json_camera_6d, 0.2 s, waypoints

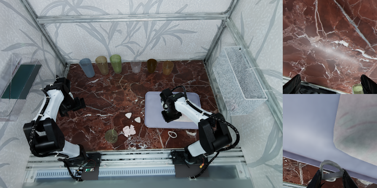R 174 157 949, 2 53 85, 94 -31 17, 34. L -387 104 917, 1 52 86, 89 -39 22, 94. Camera 963, -1 -51 -86
{"right": {"position": [0.174, 0.157, 0.949], "rotation": [-0.349, -0.792, 0.501, 0.937, -0.305, 0.170], "gripper": 0.034}, "left": {"position": [-0.387, 0.104, 0.917], "rotation": [-0.452, -0.760, 0.466, 0.892, -0.394, 0.223], "gripper": 0.094}}

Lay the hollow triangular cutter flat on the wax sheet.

{"right": {"position": [0.197, 0.126, 0.956], "rotation": [-0.287, -0.815, 0.503, 0.958, -0.249, 0.142], "gripper": 0.022}, "left": {"position": [-0.387, 0.104, 0.918], "rotation": [-0.452, -0.760, 0.466, 0.892, -0.394, 0.223], "gripper": 0.095}}
